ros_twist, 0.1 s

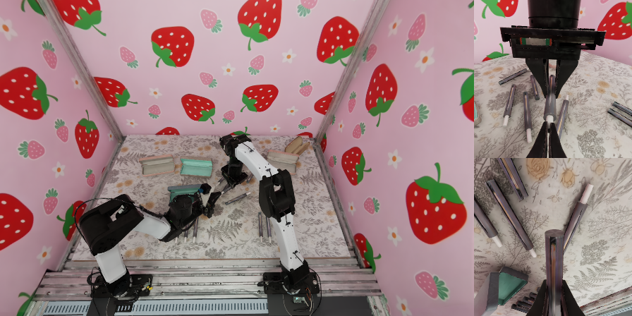R 364 -89 102, -10 10 -99, -74 -67 0, 14. L 309 -29 113, 68 -72 -17, -73 -69 1, 3. Camera -148 -78 893, 65 -3 -76, -2 -100 3

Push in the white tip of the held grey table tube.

right_twist: {linear: {x: -0.002, y: 0.005, z: -0.002}, angular: {x: -0.01, y: -0.02, z: -0.01}}
right_gripper: {position: 0.000}
left_twist: {linear: {x: 0.017, y: -0.023, z: -0.006}, angular: {x: 0.00, y: 0.00, z: 0.00}}
left_gripper: {position: 0.003}
